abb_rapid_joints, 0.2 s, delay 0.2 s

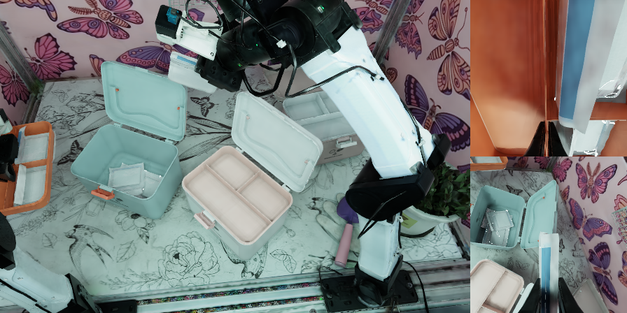R joints 45 110 146 -78 2 -32, 325 14 395, 54 51 -67, 84 -35 41, 14. L joints 25 95 94 -90 -1 17, 260 429 196, -1 0 -100, 14 -99 0, 2. Camera -128 5 782, 55 -6 -83, -10 -99 0
T_ROB_R: MoveAbsJ [45.1,110.4,146.3,-78.1,2.1,-32.5], vmax, fine, tool0;
T_ROB_R: g_MoveTo 14.4;
T_ROB_L: MoveAbsJ [25.1,95.1,94.4,-89.7,-1.0,16.8], vmax, fine, tool0;
T_ROB_L: g_MoveTo 2.3;

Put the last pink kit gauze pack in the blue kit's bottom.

T_ROB_R: MoveAbsJ [51.4,116.9,145.8,-72.1,8.4,-22.5], vmax, fine, tool0;
T_ROB_R: g_MoveTo 0.0;
T_ROB_L: g_MoveTo 0.0;
